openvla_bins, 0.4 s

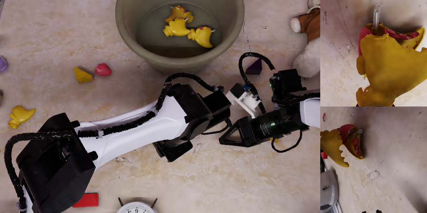R 159 81 830, -78 34 52, 55 0 83, 11. L -4 82 816, -27 25 93, 54 84 -6, 22. Camera 850, -4 -39 -92

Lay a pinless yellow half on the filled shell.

128 128 128 128 128 128 27 128 128 128 128 128 128 42
